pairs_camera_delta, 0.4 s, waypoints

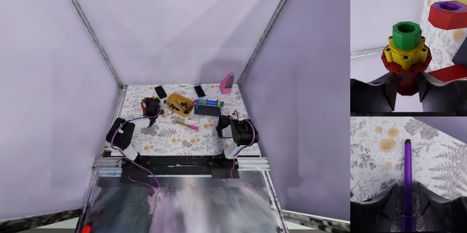R 453 57 1040, 77 -30 56, 59 68 -44, 37. L -209 -126 1000, -17 -68 71, 8 71 70, 34. Camera 958, -2 -51 -86

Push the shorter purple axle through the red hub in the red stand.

R: position x=+5 y=+2 z=+6 rotation rx=+0.9 ry=+0.1 rz=+0.2 grip=-1 | L: rotation rx=-0.1 ry=+0.1 rz=+0.0 grip=-34
